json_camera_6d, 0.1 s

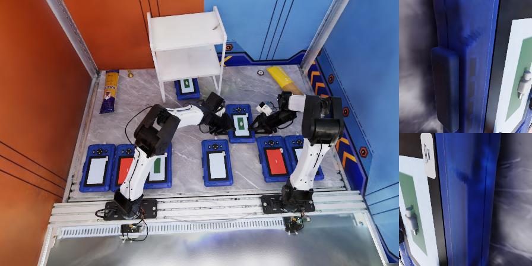R 249 -14 1029, -70 38 61, 72 35 60, 40. L 141 -11 1027, 69 36 63, 72 -38 -58, 41. Camera 912, 0 -50 -87
{"right": {"position": [0.249, -0.014, 1.029], "rotation": [-0.016, -0.857, 0.516, 0.718, 0.349, 0.602], "gripper": 0.040}, "left": {"position": [0.141, -0.011, 1.027], "rotation": [-0.031, -0.854, 0.519, 0.722, -0.378, -0.580], "gripper": 0.041}}

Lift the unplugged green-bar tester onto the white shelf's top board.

{"right": {"position": [0.237, -0.033, 1.003], "rotation": [-0.034, -0.838, 0.544, 0.682, 0.378, 0.626], "gripper": 0.041}, "left": {"position": [0.156, -0.037, 0.997], "rotation": [-0.002, -0.862, 0.507, 0.676, -0.375, -0.635], "gripper": 0.041}}
